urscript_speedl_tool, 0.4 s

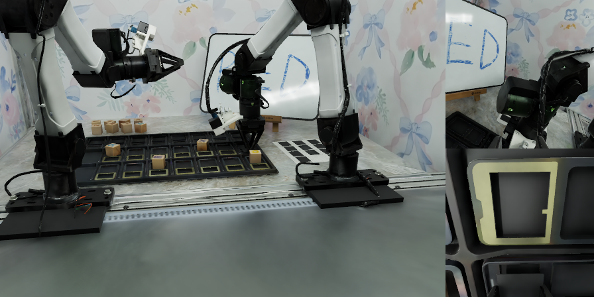R 75 348 1036, 0 100 0, -16 0 99, 30. L -123 117 1037, 90 -3 43, 38 -40 -83, 27. Camera 373, 0 32 95, 100 0 0

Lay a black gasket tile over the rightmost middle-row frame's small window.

speedl(in_tool([0.007, -0.002, 0.003, 0.01, 0.02, 0.00]), a=5) # right
rq_move(188) # right
speedl(in_tool([0.000, 0.000, -0.001, 0.00, 0.00, 0.00]), a=5) # left
rq_move(182) # left
